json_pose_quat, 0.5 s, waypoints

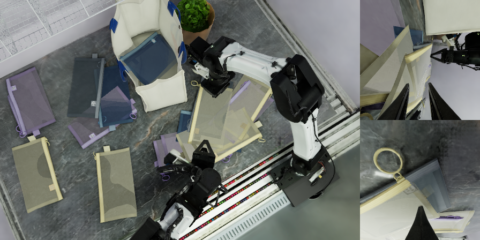R 353 -209 25, -12 -5 -99, 28 -96 1, 0. L 201 -61 56, 65 -59 -48, 36 -32 88, 37. Camera 102 87 1010, 22 -13 -97, -51 -86 0
{"right": {"position": [0.353, -0.209, 0.025], "rotation": [0.014, 0.988, 0.139, -0.061], "gripper": 0.000}, "left": {"position": [0.201, -0.061, 0.056], "rotation": [0.467, 0.785, 0.351, 0.206], "gripper": 0.037}}

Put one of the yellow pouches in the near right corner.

{"right": {"position": [0.351, -0.208, 0.016], "rotation": [0.011, 0.988, 0.139, -0.067]}, "left": {"position": [0.203, -0.064, 0.038], "rotation": [0.462, 0.796, 0.337, 0.199]}}
